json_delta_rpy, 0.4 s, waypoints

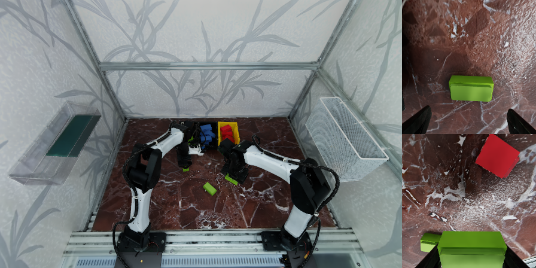R 256 -99 87, 1 2 -100, -55 -83 -2, 63. L 373 141 66, 1 0 -100, -98 -19 -1, 87. Camera -122 55 884, 64 0 -77, -1 -100 0

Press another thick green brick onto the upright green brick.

{"right": {"position": {"x": -20.1, "y": 107.8, "z": -10.2}, "rotation": {"roll": 0.2, "pitch": 0.4, "yaw": -10.7}, "grip": 0.24}, "left": {"rotation": {"roll": 0.0, "pitch": 0.1, "yaw": -0.3}, "grip": 0.97}}
